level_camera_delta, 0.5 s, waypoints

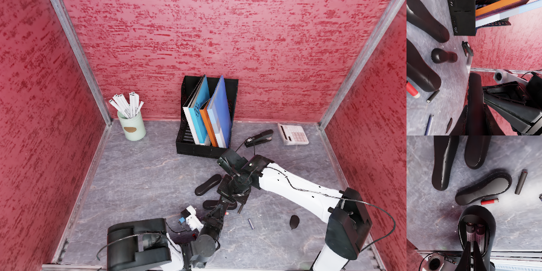R 92 775 357, -28 96 4, 84 27 -46, 3. L 71 787 320, 42 11 90, 3 -99 10, 20. Camera 910, 1 76 65, 100 -1 0

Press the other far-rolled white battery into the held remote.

R506517495494499495501 L505512496499504503480
